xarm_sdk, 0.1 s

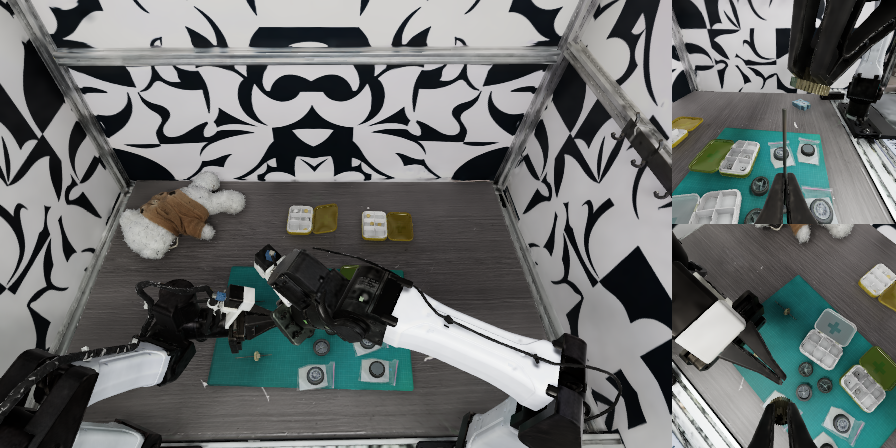R 207 34 258, 42 44 -79, 72 -69 1, 7. L 222 59 177, 7 -99 -8, -100 -7 1, 1. Camera -109 -33 892, 62 -3 -79, -2 -100 2
right.set_servo_cartesian([206.9, 33.7, 258.5, 179.5, -37.5, 46.7])
right.set_gripper_position(70)
left.set_servo_cartesian([221.8, 58.9, 176.8, 175.3, -85.6, -81.1])
left.set_gripper_position(6)

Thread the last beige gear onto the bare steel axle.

right.set_servo_cartesian([208.9, 35.8, 261.4, 179.5, -38.4, 46.7])
right.set_gripper_position(0)
left.set_gripper_position(0)
